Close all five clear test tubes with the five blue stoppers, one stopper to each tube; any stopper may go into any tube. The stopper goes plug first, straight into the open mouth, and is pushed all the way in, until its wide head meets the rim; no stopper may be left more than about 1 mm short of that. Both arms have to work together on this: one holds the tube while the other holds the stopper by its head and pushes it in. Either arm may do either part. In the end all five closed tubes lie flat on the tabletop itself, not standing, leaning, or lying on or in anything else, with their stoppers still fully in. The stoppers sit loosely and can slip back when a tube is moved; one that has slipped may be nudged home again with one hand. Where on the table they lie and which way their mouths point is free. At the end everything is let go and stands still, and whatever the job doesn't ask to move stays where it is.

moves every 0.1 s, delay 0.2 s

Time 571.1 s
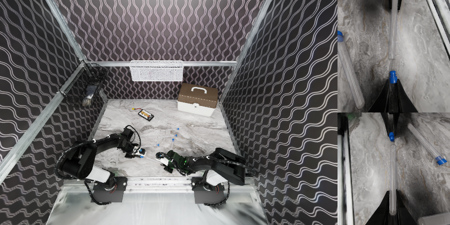C550 R486717320434572522532500595013 L448716331550585487474501403014

R499499498 L505496498498500497490
R499499498 L504496499
L503497499
L501498500
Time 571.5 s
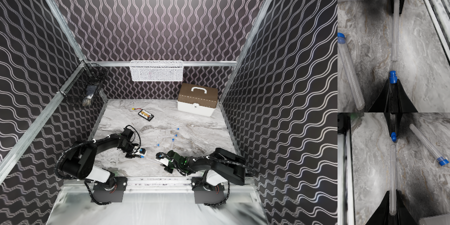C550 R486717319433572520529500596013 L450715331553584486475500403014

hold
hold
hold
L500499502
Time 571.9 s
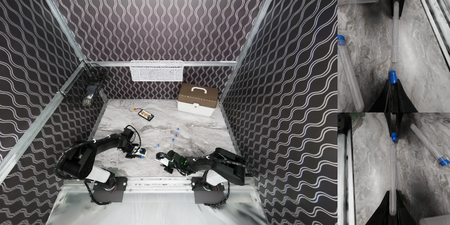C550 R486717319433572520529500596013 L450715330553583485475499403014

L500499503
L500499503
hold
hold
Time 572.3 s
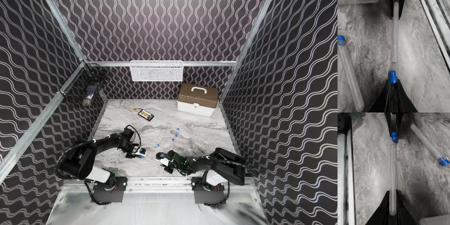C550 R486717319433572520529500596013 L450715331553583486475499403014

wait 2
L502502498500502500490
L504503497500504500490
L506504496500506500490
L508504496500507500490
L508503497501507500490
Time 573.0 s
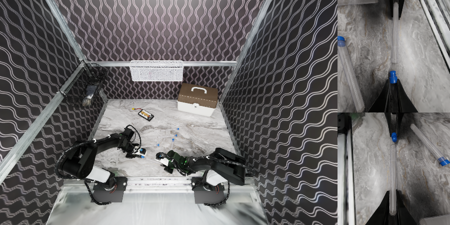C550 R486717319433572520529500596013 L451715330553583484473499404014

L505502498501505499490
L503501500501503499490
hold
hold
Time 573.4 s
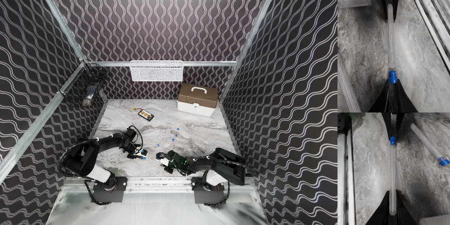C550 R486717319433572520529500596013 L453716329552583481468498405014

hold
hold
L503501500
L505500499
L506500499
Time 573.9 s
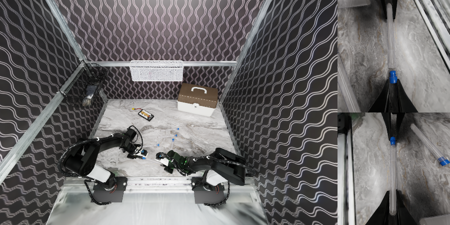C550 R486717319433572520529500596013 L453716329552583481467498406014

L507500498
L507500499
L507500498
L507500498
